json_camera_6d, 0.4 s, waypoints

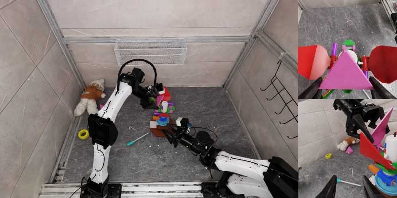R 90 149 752, -80 -44 41, 59 -46 66, 42. L 44 18 830, 75 44 49, -6 78 -62, 75. Camera 897, 0 -64 -77
{"right": {"position": [0.090, 0.149, 0.752], "rotation": [0.104, -0.772, -0.627, 0.590, -0.459, 0.664], "gripper": 0.042}, "left": {"position": [0.044, 0.018, 0.830], "rotation": [0.659, -0.437, -0.612, -0.058, 0.782, -0.620], "gripper": 0.075}}

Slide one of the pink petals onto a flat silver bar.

{"right": {"position": [0.090, 0.149, 0.752], "rotation": [0.102, -0.774, -0.624, 0.589, -0.459, 0.665], "gripper": 0.043}, "left": {"position": [0.042, 0.025, 0.832], "rotation": [0.672, -0.440, -0.596, -0.057, 0.771, -0.634], "gripper": 0.061}}
